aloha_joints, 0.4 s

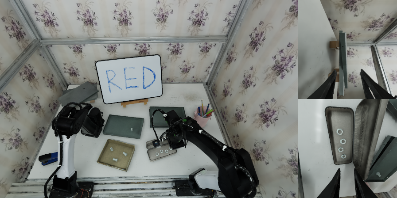R joints 25 74 49 -56 -1 -80, 202 -198 85, 14 10 -98, 95 28 17, 27. L joints -14 131 49 80 -60 -91, 464 350 81, 67 74 -1, 2 0 100, 50. Camera -146 -66 863, 65 -2 -76, -2 -100 0
[-0.238, 2.289, 0.856, 1.388, -1.045, -1.591, 0.55, 0.439, 1.290, 0.847, -0.981, -0.021, -1.390, 0.30]

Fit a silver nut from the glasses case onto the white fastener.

[-0.238, 2.289, 0.856, 1.388, -1.045, -1.591, 0.55, 0.423, 1.384, 0.825, -0.965, 0.022, -1.425, 0.31]
